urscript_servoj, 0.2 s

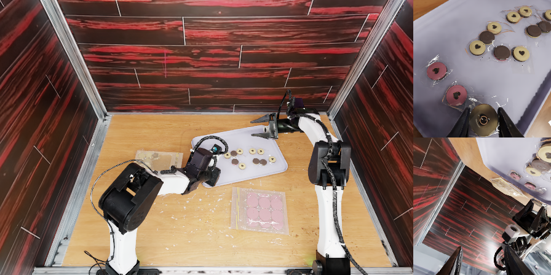R joints -1 146 128 -56 -78 74, 521 -141 151, 6 98 -21, -85 -6 -53, 46. L joints -36 111 57 11 1 -2, 389 18 45, 58 -44 -69, -58 -82 4, 29. Camera -126 52 899, 63 0 -78, 0 -100 0
servoj([-0.0212, 2.5408, 2.2326, -0.9722, -1.3548, 1.2835]) # right
rq_move(125) # right
servoj([-0.6321, 1.9301, 0.9946, 0.1911, 0.0108, -0.0355]) # left
rq_move(172) # left

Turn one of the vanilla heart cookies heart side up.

servoj([-0.0080, 2.5174, 2.2187, -0.9690, -1.3060, 1.2498]) # right
rq_move(121) # right
servoj([-0.6207, 1.9649, 0.9621, 0.2117, -0.0035, -0.0011]) # left
rq_move(181) # left
